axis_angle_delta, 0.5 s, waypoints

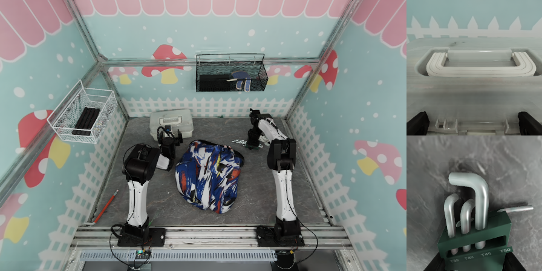R 507 -265 16, 6 1 -100, -97 25 -5, 51. L 536 234 91, 98 13 -15, 13 -99 -1, 94. Camera -111 43 881, 62 -1 -78, 0 -100 1

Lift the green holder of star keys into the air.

right position: -0.2 0.0 0.1; rotation: 0.00 0.71 0.70 0.7; gripper: 0.9
left position: -0.1 0.1 -0.9; rotation: -0.20 0.80 0.56 0.7
